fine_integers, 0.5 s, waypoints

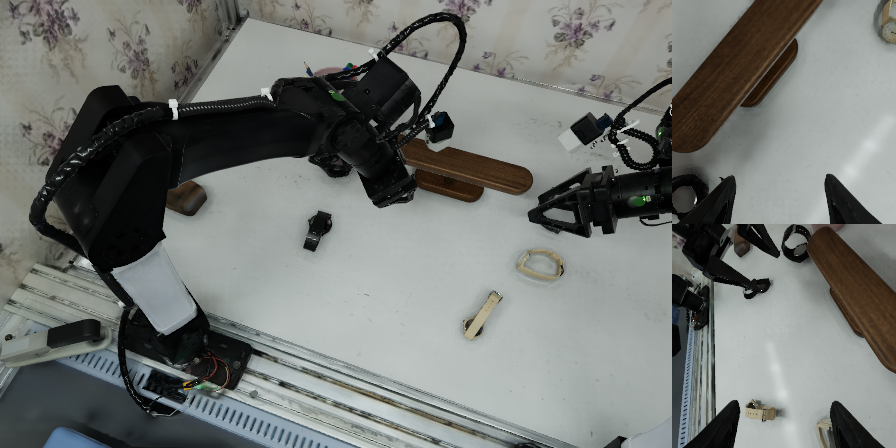R 327 -144 155, -7 81 -59, 83 -27 -48, 65. L 331 66 116, 34 -38 -86, -79 -62 -4, 65. Camera -100 14 714, 47 17 -87, 33 -94 -1
32652,-14376,15521,-19515,-11015,-4713,6485,33074,6637,11631,25612,-12620,7290,6480

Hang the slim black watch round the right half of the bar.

26792,-8776,18817,-18129,-5500,-2407,6786,27773,12262,9956,29490,-5996,5030,4519
